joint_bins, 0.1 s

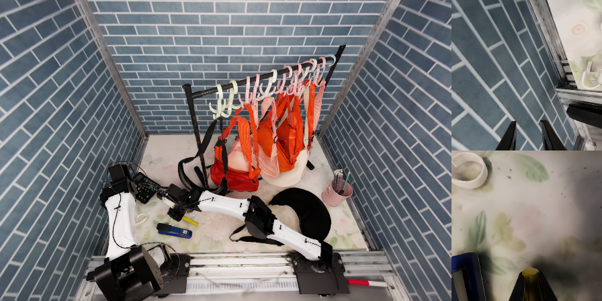R joints 70 158 144 -44 -5 7, 215 303 27, 10 53 -84, 90 -40 -15, 12. L joints 27 64 52 -55 -37 61, 166 503 188, 1 68 -74, -45 -66 -61, 27. Camera -124 72 881, 64 -2 -77, -2 -100 1

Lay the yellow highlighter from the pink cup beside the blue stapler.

128 128 128 128 128 128 83 128 128 128 128 128 128 76
